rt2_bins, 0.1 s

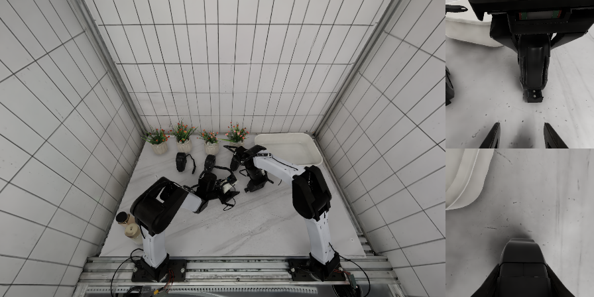R 359 -126 54, 10 -35 -93, -93 -38 4, 43. L 326 -3 34, 37 -82 -43, -92 -40 -2, 42. Camera -53 61 796, 65 0 -76, 0 -100 0

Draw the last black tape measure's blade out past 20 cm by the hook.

0 127 128 128 128 128 128 174 128 128 128 128 128 128 140
